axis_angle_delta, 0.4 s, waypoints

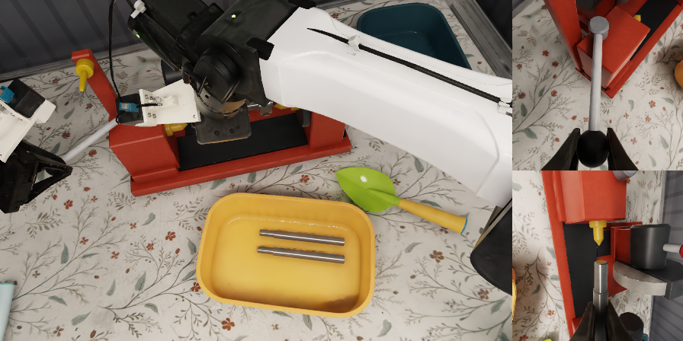R 412 7 177, 47 16 -87, 88 -8 47, 12. L 401 240 148, 38 -50 -78, -78 -62 2, 28. Camera 61 -12 625, 48 -4 -88, -22 -97 -8

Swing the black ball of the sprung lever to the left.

right position: 2.2 -0.5 -3.7; rotation: -0.18 -0.34 0.93 3.8; gripper: 0.0
left position: 0.2 -0.2 -0.2; rotation: -0.03 -0.37 -0.93 2.9; gripper: 2.1
